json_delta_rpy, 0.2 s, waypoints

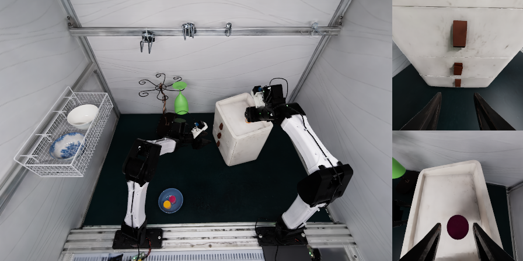R 458 -212 301, 69 14 -71, 20 -98 0, 54. L 452 -6 125, 25 -91 -32, -96 -27 2, 55. Camera -130 65 879, 64 -1 -76, -2 -100 0

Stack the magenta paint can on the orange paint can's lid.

{"right": {"position": {"x": -73.6, "y": -16.0, "z": 68.3}, "rotation": {"roll": 0.2, "pitch": -0.5, "yaw": -0.3}}, "left": {"position": {"x": -0.5, "y": -0.7, "z": -0.1}, "rotation": {"roll": 0.3, "pitch": -0.4, "yaw": 0.5}}}
